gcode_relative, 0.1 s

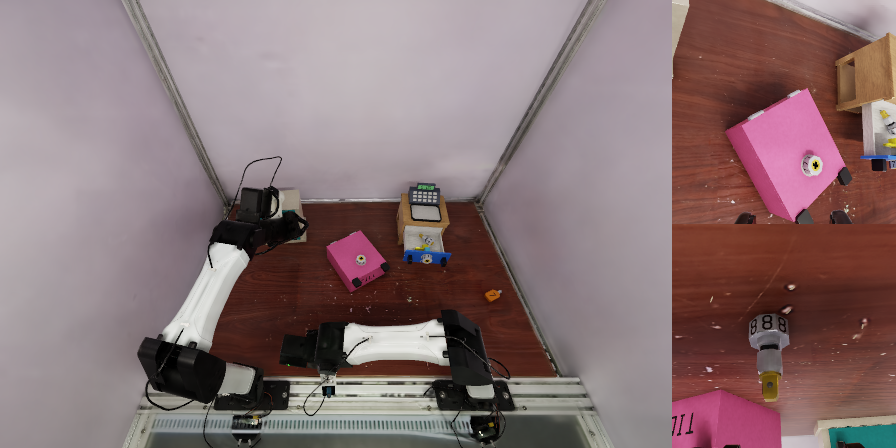R 123 97 103, 50 7 -86, -4 100 5, 44. L 368 174 289, 61 -46 -65, -4 -83 55, 35. Camera -112 59 873, 64 1 -77, 0 -100 -2

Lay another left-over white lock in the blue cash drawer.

T1 G91 G1 X-0.2 Y0.6 Z0.6 A0.0 B-0.2 C0.0 S45.1
T2 G91 G1 X0.0 Y0.0 Z0.0 A0.0 B0.0 C0.0 S35.8
